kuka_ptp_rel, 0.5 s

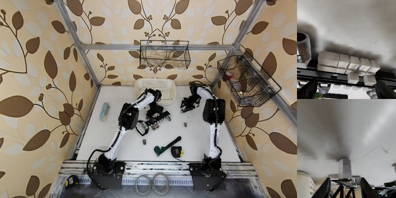R joints 0 138 117 -76 -26 74, 432 -227 43, -14 44 -89, -96 -27 2, 45. L joints -34 146 130 -80 18 -81, 363 -5 33, -22 -22 -95, 74 -67 -2, 89. Camera -137 43 890, 62 2 -78, 1 -100 -1

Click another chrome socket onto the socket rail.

R: PTP_REL {A1 0.00, A2 0.14, A3 -0.88, A4 1.04, A5 0.00, A6 0.00}
R: GRIP(45.3)
L: PTP_REL {A1 0.00, A2 0.05, A3 0.10, A4 -0.08, A5 -0.01, A6 0.11}
L: GRIP(89.8)
